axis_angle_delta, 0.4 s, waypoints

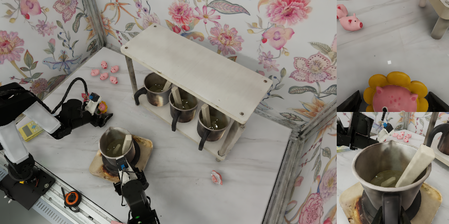R 201 -30 130, 53 80 -30, 83 -55 0, 18. L 389 258 12, 86 -11 -50, -13 -99 0, 87. Camera 51 -301 880, 47 28 -84, 51 -86 0

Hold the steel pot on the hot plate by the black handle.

right position: -0.1 0.0 0.0; rotation: 0.37 -0.91 -0.18 0.2; gripper: 0.0
left position: 0.0 0.0 6.0; rotation: -0.13 -0.99 0.03 5.8; gripper: 8.8
